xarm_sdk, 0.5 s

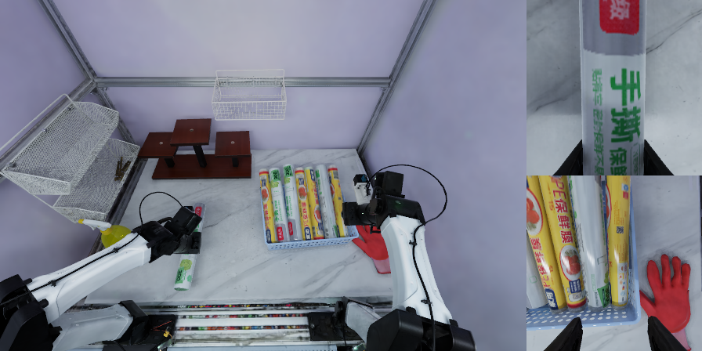R 285 -361 179, 47 1 -88, 1 -100 0, 56. L 238 182 71, 35 1 -94, -2 -100 -2, 47. Camera -50 -61 793, 63 -1 -78, -2 -100 0
right.set_servo_cartesian([284.7, -360.5, 179.1, -179.7, -28.2, 0.3])
right.set_gripper_position(537)
left.set_servo_cartesian([238.4, 182.1, 70.5, -178.7, -20.4, -1.4])
left.set_gripper_position(449)

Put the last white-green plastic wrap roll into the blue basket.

right.set_servo_cartesian([284.8, -360.4, 179.2, -179.8, -28.2, 0.3])
right.set_gripper_position(536)
left.set_servo_cartesian([296.9, 58.3, 176.0, -184.2, -28.4, 1.7])
left.set_gripper_position(21)
